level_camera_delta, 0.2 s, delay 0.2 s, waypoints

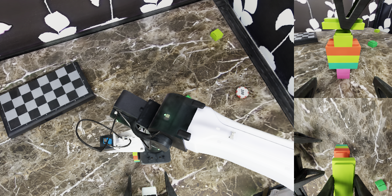R 3 622 130, -18 98 0, -9 -2 100, 31. L 6 705 62, -9 11 99, 100 0 9, 92. Camera 763, 0 92 39, 100 0 0

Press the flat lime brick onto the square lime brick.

R501502497499500499469 L501500500500499499501
